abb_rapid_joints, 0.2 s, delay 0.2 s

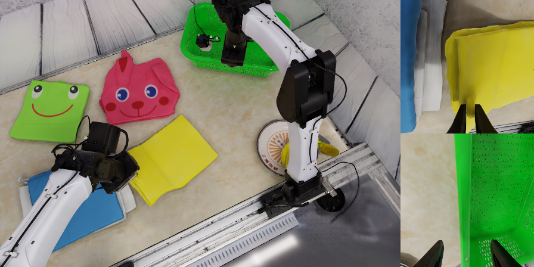R joints 2 121 113 -72 9 -54, 454 -320 137, 20 -15 -97, 79 -56 25, 55. L joints -33 90 62 -52 10 -49, 241 113 82, 5 -23 -97, 25 -94 24, 9. Camera 4 2 809, 34 -15 -93, -42 -91 0
T_ROB_R: MoveAbsJ [2.0,121.0,113.4,-71.7,8.6,-54.1], vmax, fine, tool0;
T_ROB_R: g_MoveTo 54.8;
T_ROB_L: MoveAbsJ [-32.8,90.2,61.9,-51.9,9.7,-49.1], vmax, fine, tool0;
T_ROB_L: g_MoveTo 9.1;

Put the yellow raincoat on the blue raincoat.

T_ROB_R: g_MoveTo 55.1;
T_ROB_L: MoveAbsJ [-32.2,88.4,63.3,-53.5,10.4,-48.3], vmax, fine, tool0;
T_ROB_L: g_MoveTo 0.0;
